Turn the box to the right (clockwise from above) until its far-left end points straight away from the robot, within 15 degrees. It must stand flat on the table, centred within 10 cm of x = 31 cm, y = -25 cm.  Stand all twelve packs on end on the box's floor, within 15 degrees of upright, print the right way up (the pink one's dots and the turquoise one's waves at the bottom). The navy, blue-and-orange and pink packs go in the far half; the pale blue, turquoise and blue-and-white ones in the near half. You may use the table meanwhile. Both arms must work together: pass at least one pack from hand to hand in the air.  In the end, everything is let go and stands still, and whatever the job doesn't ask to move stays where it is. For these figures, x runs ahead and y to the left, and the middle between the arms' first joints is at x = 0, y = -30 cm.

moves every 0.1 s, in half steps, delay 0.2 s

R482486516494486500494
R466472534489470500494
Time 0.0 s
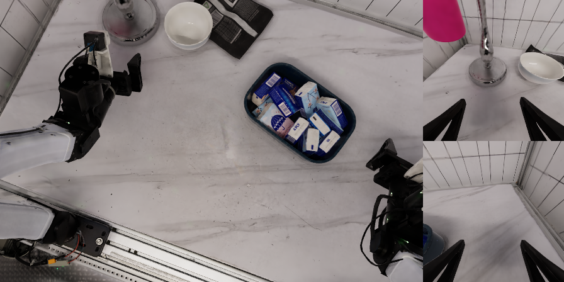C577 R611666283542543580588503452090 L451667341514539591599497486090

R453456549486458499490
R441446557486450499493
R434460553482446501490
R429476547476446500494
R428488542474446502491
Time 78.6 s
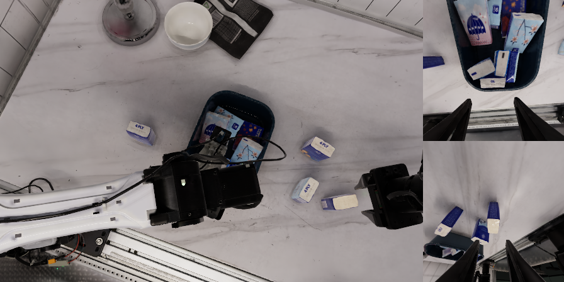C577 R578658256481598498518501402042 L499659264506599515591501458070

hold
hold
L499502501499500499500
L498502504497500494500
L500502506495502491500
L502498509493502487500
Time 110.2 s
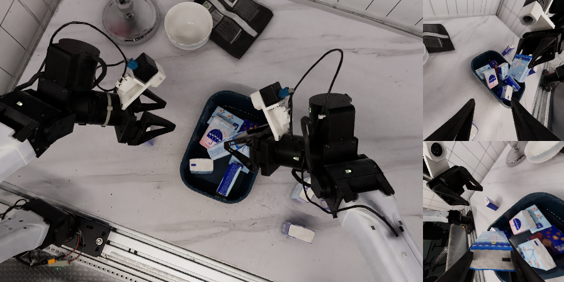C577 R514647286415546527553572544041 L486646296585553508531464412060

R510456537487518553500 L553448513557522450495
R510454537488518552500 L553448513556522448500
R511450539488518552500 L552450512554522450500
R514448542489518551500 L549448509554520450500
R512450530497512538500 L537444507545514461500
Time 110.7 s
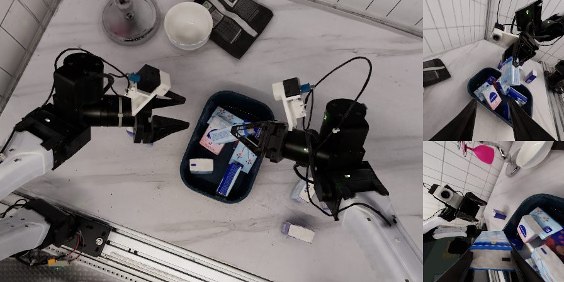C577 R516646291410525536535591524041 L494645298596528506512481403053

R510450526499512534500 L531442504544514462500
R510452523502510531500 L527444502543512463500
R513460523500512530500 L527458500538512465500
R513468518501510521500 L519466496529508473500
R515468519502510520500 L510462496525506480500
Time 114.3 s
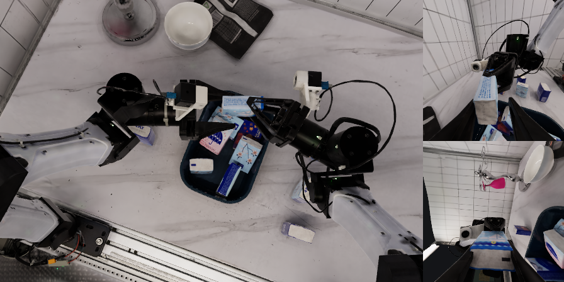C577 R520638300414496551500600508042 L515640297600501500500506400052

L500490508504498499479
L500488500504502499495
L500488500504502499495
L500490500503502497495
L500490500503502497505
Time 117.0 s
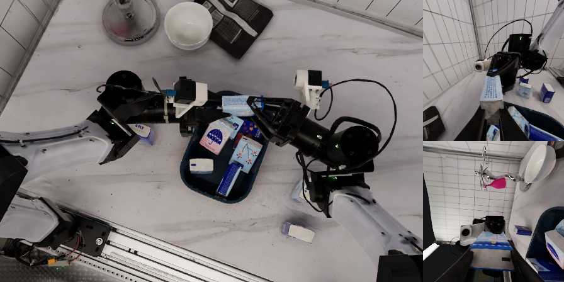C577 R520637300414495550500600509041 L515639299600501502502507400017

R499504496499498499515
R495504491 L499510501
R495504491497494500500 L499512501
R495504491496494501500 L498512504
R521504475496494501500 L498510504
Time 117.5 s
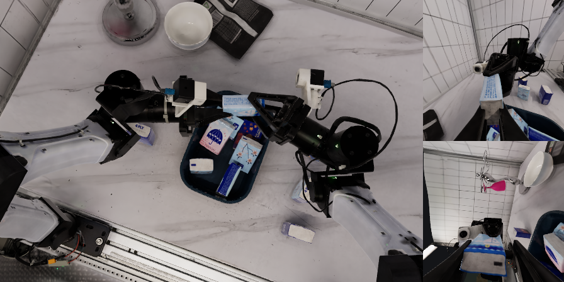C577 R521637301415495553501599510066 L515637298600499500500507400018

R547506462496494501500 L498510504
R570504449 L498508504
R565500456 L484512512505498517500
R550496460501494501500 L468520519506502533500
R510496461496492487500 L458526522505504547500
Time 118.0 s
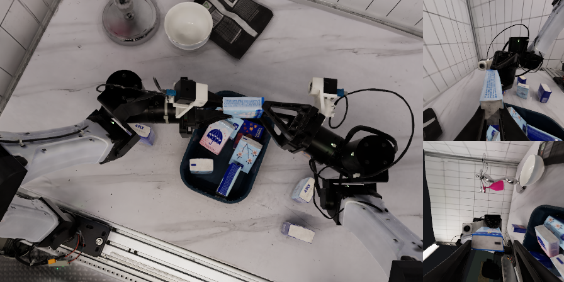C577 R531640296416497554501600507066 L515639298600501499499507400018

R482494460493494471500 L454536524502508555500
R466500458486496458495 L450558514496512564500
R465522462478498452495 L446578504490514569500
R472546469469502449495 L439582496489514570500
R477558469465506448500 L435576492490512569500
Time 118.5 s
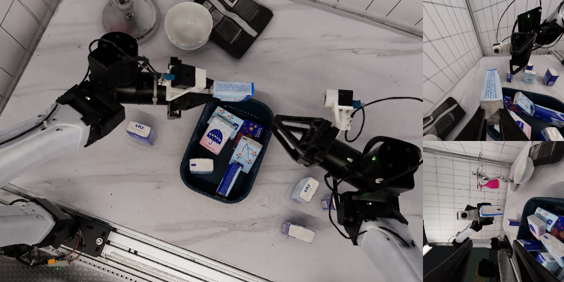C577 R530637289416511553515599504062 L508638306596528502497518402018

R477556464465506448500 L432576494490512569500
R479546462467506446500 L431580496489510570500
R482538465471508445495 L428582496487510572500
R484532465472508447495 L427576494487508572500
R487530466474508445494 L425568496487508569500
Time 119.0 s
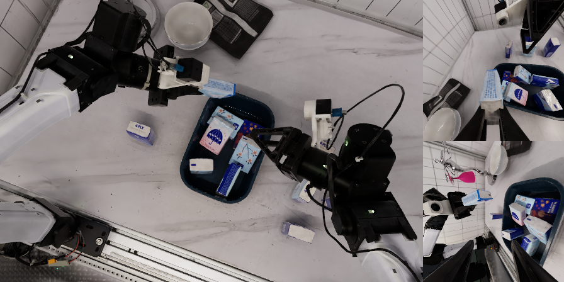C577 R524645284427547549545588484058 L499645311580560500486519403018

R490526466474510445500 L424562497489508567500
R491522467475510447500 L421560497489508567500
R491524467475510447500 L420558495490506569500
R494530470472512447495 L420556495490506569500
R493534469470514446495 L420552495490506569500
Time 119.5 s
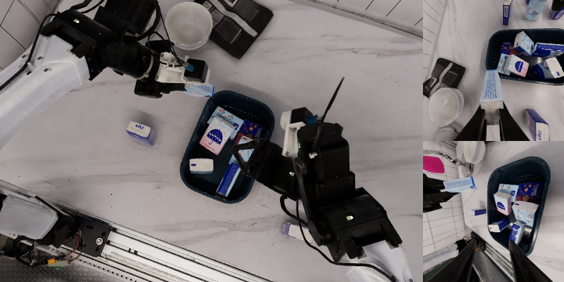C577 R518649276446574541570566473052 L490652316553585501476516404018

R497534467470516446495 L421550497490506569500
R499530466471516445500 L422546495490506569500
R499526466471516445500 L427554491489506565500
R499524466472516447500 L430560489489506562500
R507518472479516460500 L444550481487506548500
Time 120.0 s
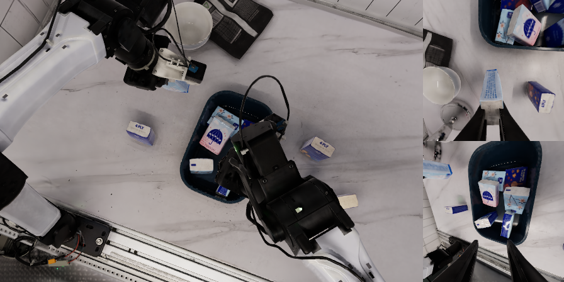C577 R513654271474592529586535463046 L479659321520598504470510405018

R511518471482516462494 L460548477487504533500
R511514474483514464494 L475544476488504519500
R504512478484512465500 L481546474487502515500
R502508482488510473500 L484544471484502512500
R511510485492510480500 L487542471485502511500
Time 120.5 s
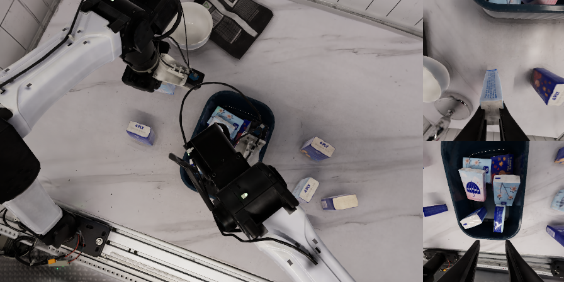C577 R510657267496598519590512457040 L473666323504600506467507406018

R514510492495508486500 L487542471484502509500
R510512496496506490500 L486544470484500509500
R507516496498506491500 L488542470484500509500
R506518497498504491500 L488542470483500511500
R506520497498504491500 L488542470483500511500
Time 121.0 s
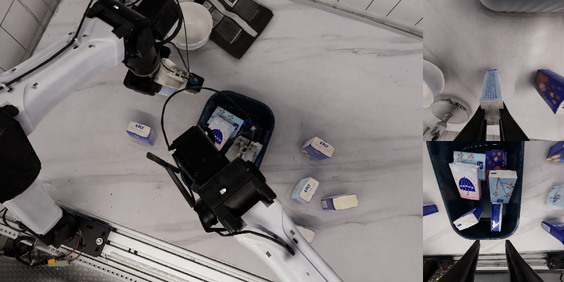C577 R511659266503599516589505455040 L473669323503600506467507406018

R506520497496504493500 L487540468483500511500
R504518496496504493500 L486534467483500511500
R503516497497504494500 L486528467483500511500
R503514497497504494500 L486526467483500511500
R504512496497504494500 L486526467483500511500
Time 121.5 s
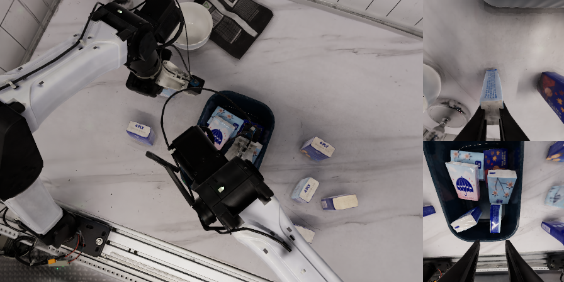C577 R511660266504599516589504455040 L473672323503600506467507406018

R504512496497504494500 L484526465483500511500
R504510496497504494500 L487522468484500509500
R503506494 L490512474487500507500
R504504496 L494502484493500504500
R503500497 L496500490
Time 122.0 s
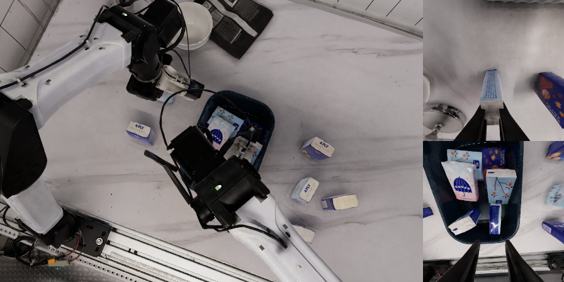C577 R511661266506599515588502453040 L472675321500600501466501406018

R503500497 L497500494
hold
hold
hold
hold
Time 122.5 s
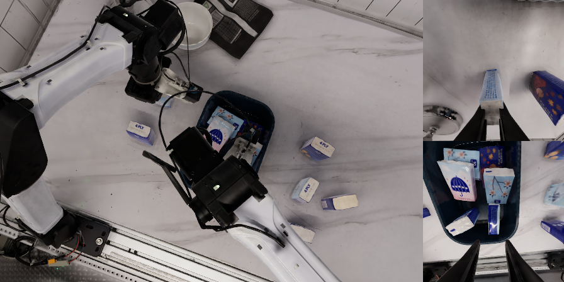C577 R512661265507599515588501453040 L471675319498600499466499406018

hold
R500512497 L503500503500500497523
R502524493 L503500503500500497523
R503544497 L503500503501500499514
R498552507
R494536514508500506500
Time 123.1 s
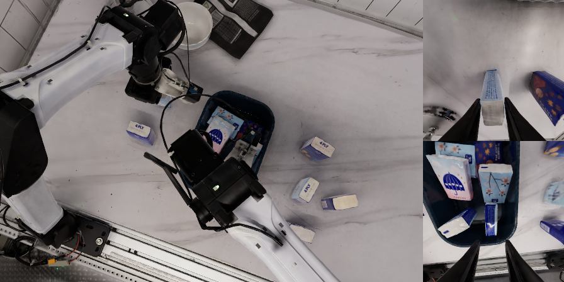C577 R513665263509599512588498453040 L471675319498600499466498406040

R491532519508500506500
R492528521508500506500
R492530521507500505500
R495532518506500503500
R496522517506500503500
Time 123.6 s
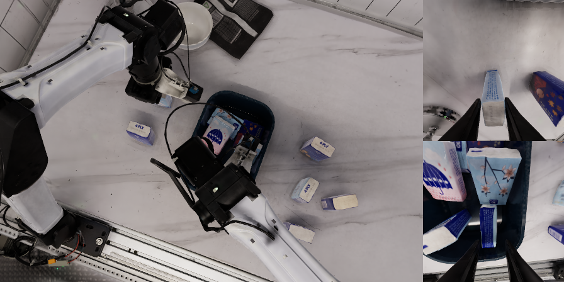C577 R513673263508599513588499453040 L471675319499600499466499406040

R495518515
R495518513
R495520513
R497520511
R497520508
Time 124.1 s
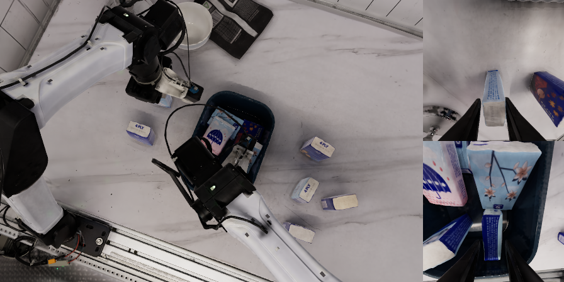C577 R512677265508599515588500453040 L472675319499600499466499406040

R497520508
R498518507
R498514504
R501508501
R501506501
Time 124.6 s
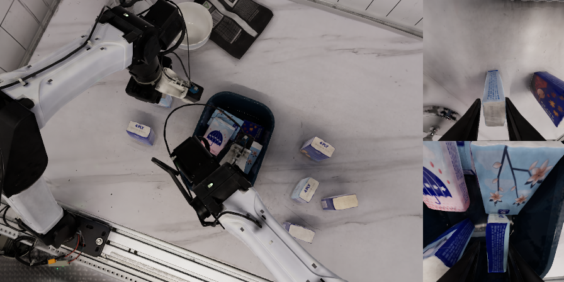C577 R511679267507598516588501453040 L472675319499600499466499406040

R501506501
R501506501
R503506500
R501504499
hold
hold
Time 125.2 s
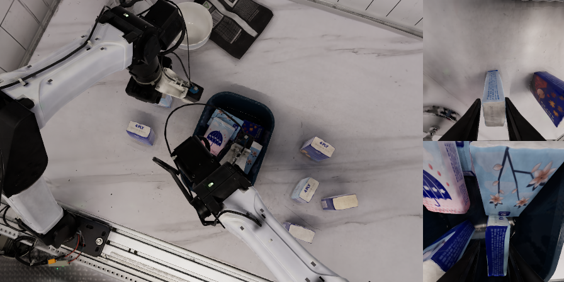C577 R512680267507598516588501453040 L472675319499600499466499406040

hold
hold
R500502497499500501473
R500502497499500501473
R499498501499500501486
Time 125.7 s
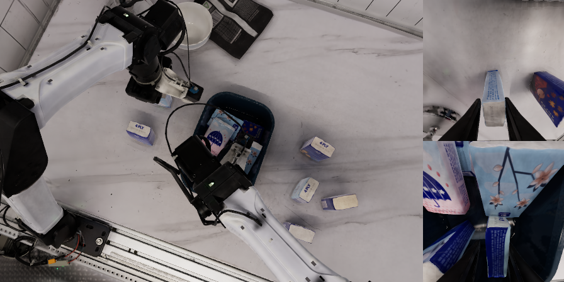C577 R512680267507599516588501453027 L472675319499600499466499406040

R499498501
R497496503
R497496503
R496466501501500501506
R493436501
R492420500
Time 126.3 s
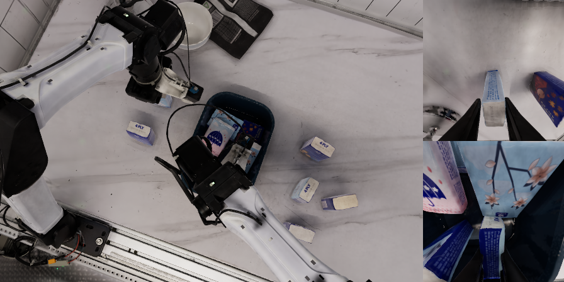C577 R512680266507599514588501453018 L472675319499600499466499406040

R489404500
R493394495
R495396494
R496404490
R498418486
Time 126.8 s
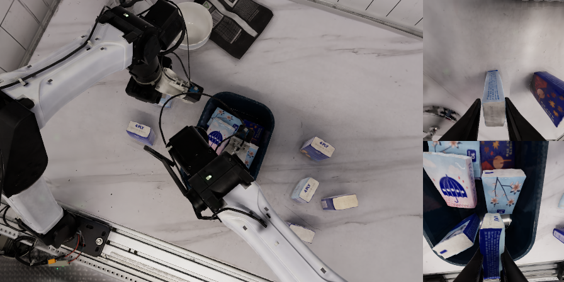C577 R510667268507599514588500453018 L472675319499600499466499406040

R503432492513492502500
R507442502524484505500
R511452512535474508500
R512462522543468512500
R508468536550464513500
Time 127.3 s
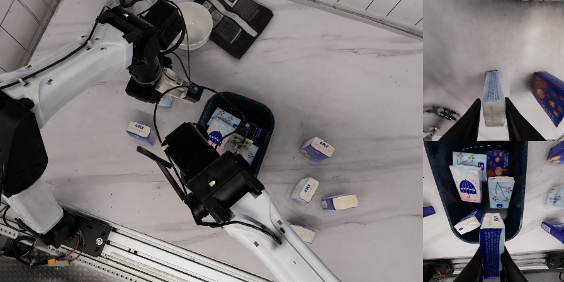C577 R511659266504598517591503458018 L472675319499600499466499406040

R504468545555462515500
R498464554556464516500 L500470500
R496460558556466516500 L500438500
R492458553549472515500 L501426501
R494458552550470516500 L503418503
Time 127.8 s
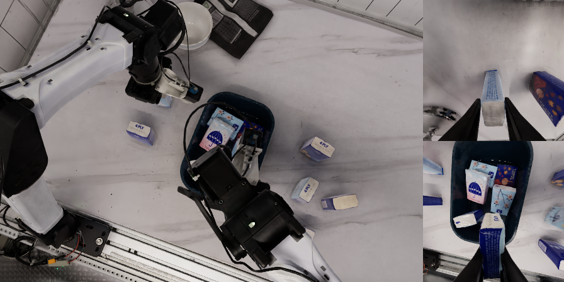C577 R515659267492593536597515481018 L471673319498600498466497406040

R492456551553468516500 L499424496
R495456548556464519500 L513426482495502491500
R489450551559460522500 L531426474491506484500
R485446552559460522500 L554430458485510475500
R482442552557462521500 L570434449481512468500
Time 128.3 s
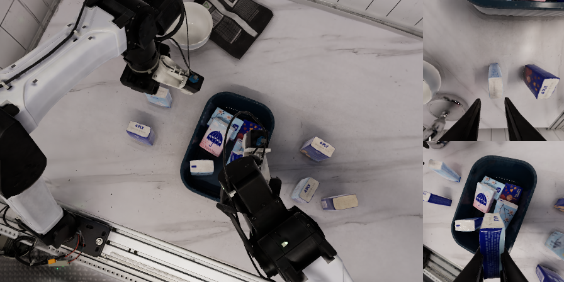C577 R519660271480583551597522503017 L473661320500600498466498406040

R478440547552466520500 L566446450481512468500
R480438543552466520500 L569448450479512465500
R483438540552466520500 L574448451479512462500
R483438535550470519500 L571450456480512464500
R483436535550468519500 L576452452479514462506
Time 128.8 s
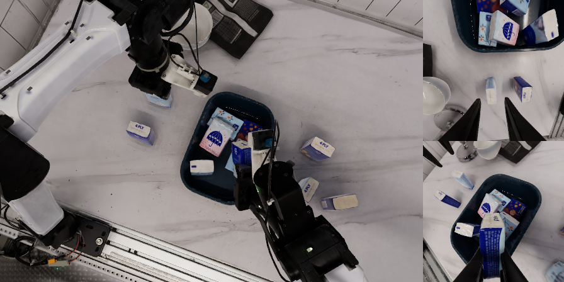C577 R521661276464571561593526525017 L484653312516598488461495408040

R483434535553466519500 L578452449477514461506
R485434533552470518500 L573456455479512465500
R485434531552468518500 L577456454477514464500
R483434529554466518500 L580456454476514462500
R488442528549468518500 L574464459477512467500
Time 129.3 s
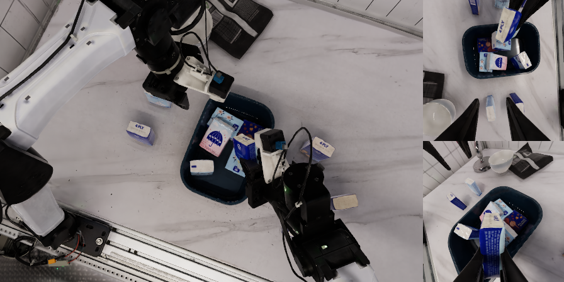C577 R522659279450557565586526543017 L497644304534591478454495411045

R486448524546470515500 L571468459479512468500
R484444521545470513500 L564468463480510469500
R485444516543472512500 L559470470481510471500
R487446512539476510500 L555472477484508474500
R487450509535480508500 L550476484487506477500
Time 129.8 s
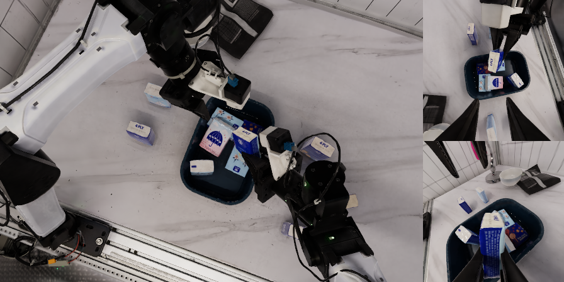C577 R523658283437543565577524559018 L507639297546582466447494415045

R488452508529484508500 L540482487489506480500
R492456512534480510500 L531486493492504486500
R497460514541476512500 L523488498495502488500
R498460513541474512500 L521492499496502490500
R495454510546470512500 L518494499496502490500
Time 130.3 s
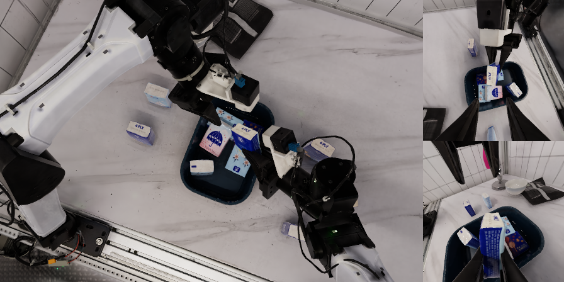C577 R523656285430534563571520568018 L511637295550578462445494417045

R495444510550466513500 L518494499495502491500
R495446510549468512500 L516494499496502493500
R491444505542476507500 L511496500
R487438504538482506500 L504498499
R487438504534488504500
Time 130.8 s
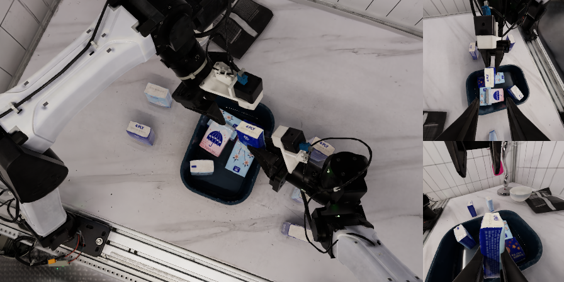C577 R525658287421522556560516578018 L513636295552575460445494417045

R491448505527492502500
R494456505521494502500
R494460505518494502500
R494466505517496501500
R497476503513498502500
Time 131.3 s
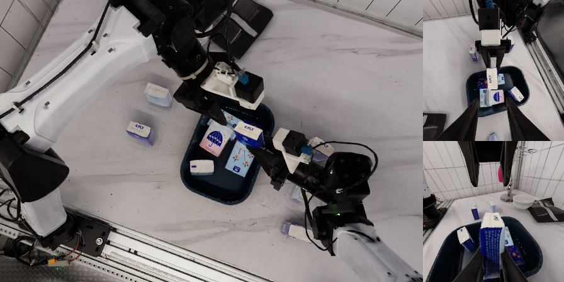C577 R523654287418516554556509582018 L513636294553575459444494417045

R499484501507500502500
R500492500
hold
hold
hold
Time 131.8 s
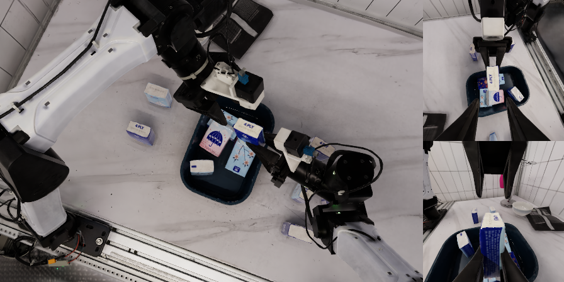C577 R523650287417512554555504583018 L513636294553575459444494417045

hold
L506502497501498499500
L512504492500496497500
L516504485499496496500
L516502479497494494500
L519492480498492491500
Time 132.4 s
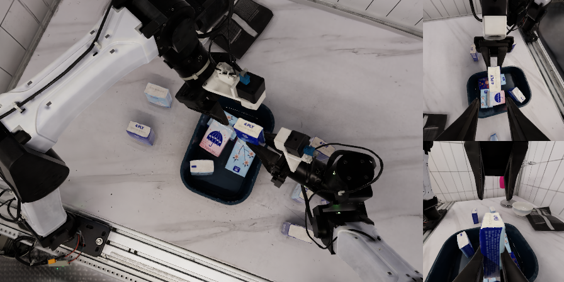C577 R523650287417512554555505583018 L515638294553574459445493417045

L519484480499492490500
L515478486499494490500
L509478492500496492500
L513492488499496493500
L518504481
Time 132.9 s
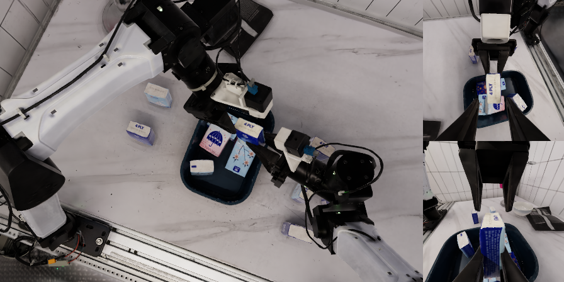C577 R523650287417512554555505583018 L518640292555573460447494415045

L519508477
L522504480
L518498487503498494500
L513494491503498494500
L510496491503498494500
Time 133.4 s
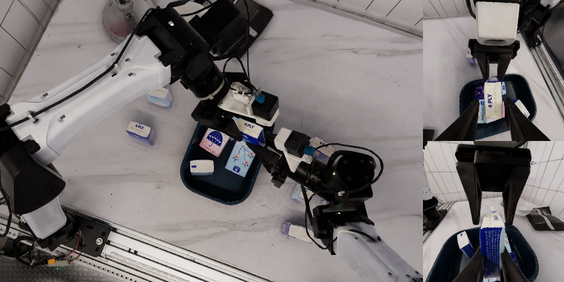C577 R523650287417512554555505583018 L521644289556572459447493415045

L509498492
L509498489
L507494490
L505490493
L502488496
